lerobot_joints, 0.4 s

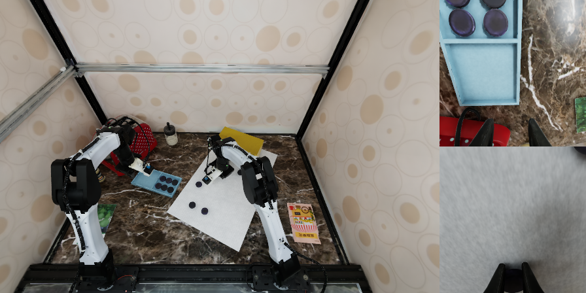R joints 26 138 114 -62 1 -108, 432 -98 19, 6 2 -100, 72 69 5, 20. L joints 1 119 100 -72 0 109, 393 304 95, -2 0 -100, -95 32 2, 36. Camera -115 -70 845, 67 -2 -74, -1 -100 2
{"right_j1.pos": 26.1, "right_j2.pos": 138.2, "right_j3.pos": 114.1, "right_j4.pos": -62.3, "right_j5.pos": 0.6, "right_j6.pos": -108.4, "right_grip.pos": 21, "left_j1.pos": 0.7, "left_j2.pos": 118.6, "left_j3.pos": 99.6, "left_j4.pos": -71.9, "left_j5.pos": 0.3, "left_j6.pos": 108.9, "left_grip.pos": 38}

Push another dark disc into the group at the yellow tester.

{"right_j1.pos": 18.0, "right_j2.pos": 144.2, "right_j3.pos": 124.6, "right_j4.pos": -66.8, "right_j5.pos": 1.9, "right_j6.pos": -108.6, "right_grip.pos": 21, "left_j1.pos": 0.7, "left_j2.pos": 118.6, "left_j3.pos": 99.6, "left_j4.pos": -71.9, "left_j5.pos": 0.3, "left_j6.pos": 108.9, "left_grip.pos": 38}
